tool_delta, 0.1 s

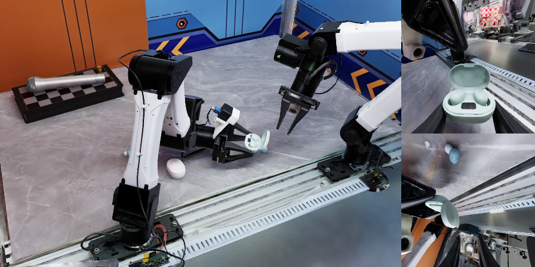R 214 660 878, -41 78 -47, 89 23 -40, 23. L 129 724 884, 98 8 -18, -18 11 -98, 58. Camera 790, 0 61 79, 100 0 0

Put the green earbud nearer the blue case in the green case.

R509502514505507508501 L500500500500500500489
